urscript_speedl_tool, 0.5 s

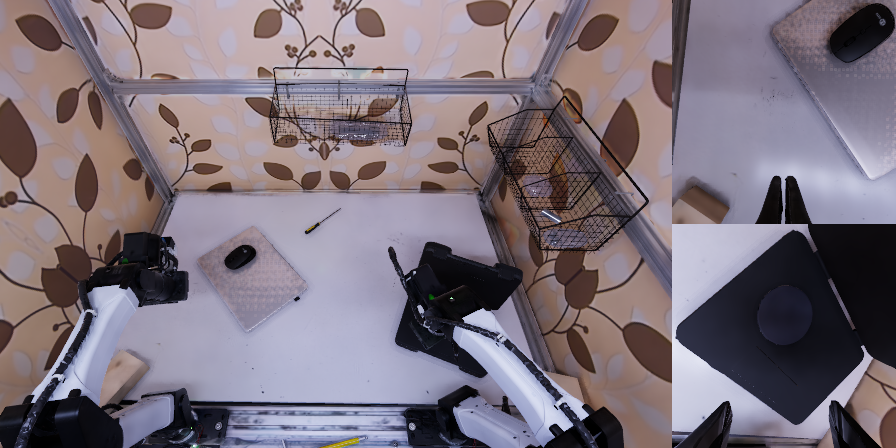R 231 767 319, 25 92 31, 82 -37 43, 67. L -394 735 395, -7 91 41, 99 2 12, 0. Camera 893, -1 77 63, 100 1 0

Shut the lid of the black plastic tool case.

speedl(in_tool([0.088, 0.041, -0.058, 0.10, 0.06, 0.68]), a=5) # right
rq_move(18) # right
speedl(in_tool([0.000, 0.000, 0.000, 0.00, 0.00, 0.00]), a=5) # left
rq_move(255) # left
